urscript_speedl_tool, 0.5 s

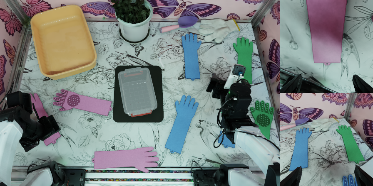R 340 729 359, 22 38 90, 97 -4 -22, 91. L -347 800 148, 1 100 0, 80 0 60, 88. Camera 864, 1 93 38, 100 -1 0

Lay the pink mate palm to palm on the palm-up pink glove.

speedl(in_tool([0.000, 0.000, 0.000, 0.00, 0.00, 0.00]), a=5) # right
rq_move(0) # right
speedl(in_tool([0.000, -0.001, 0.052, 0.00, 0.00, 0.00]), a=5) # left
rq_move(14) # left
